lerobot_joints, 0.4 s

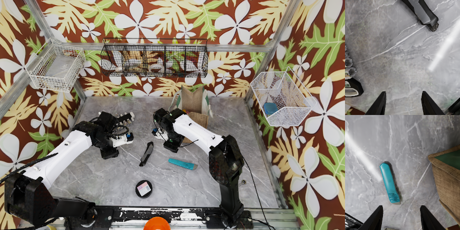R joints 40 112 98 -75 7 -23, 293 -72 124, 8 -9 -99, 89 -44 11, 49. L joints -18 79 65 -64 0 49, 259 221 140, 18 -6 -98, -91 -39 -14, 47. Camera -120 -56 886, 63 0 -78, 1 -100 0
{"right_j1.pos": 40.4, "right_j2.pos": 112.1, "right_j3.pos": 98.0, "right_j4.pos": -74.9, "right_j5.pos": 6.9, "right_j6.pos": -23.4, "right_grip.pos": 54, "left_j1.pos": -18.1, "left_j2.pos": 79.5, "left_j3.pos": 65.1, "left_j4.pos": -63.8, "left_j5.pos": 0.0, "left_j6.pos": 48.8, "left_grip.pos": 51}

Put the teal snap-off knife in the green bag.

{"right_j1.pos": 41.7, "right_j2.pos": 115.8, "right_j3.pos": 96.2, "right_j4.pos": -75.0, "right_j5.pos": 4.9, "right_j6.pos": -27.5, "right_grip.pos": 54, "left_j1.pos": -18.1, "left_j2.pos": 79.5, "left_j3.pos": 65.1, "left_j4.pos": -63.8, "left_j5.pos": 0.0, "left_j6.pos": 48.8, "left_grip.pos": 51}
